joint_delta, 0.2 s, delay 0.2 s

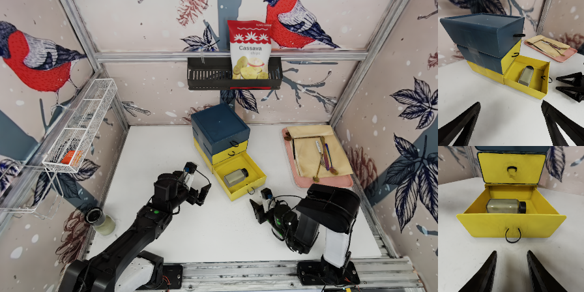R joints 48 110 9 81 19 5, 272 -87 40, 83 44 -34, 47 -88 1, 49. L joints -20 57 23 10 15 6, 295 150 162, 74 -54 -41, -59 -81 0, 94. Camera -133 85 883, 64 -2 -77, -2 -100 1

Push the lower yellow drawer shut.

R500500500500500500501 L500486491527513494501
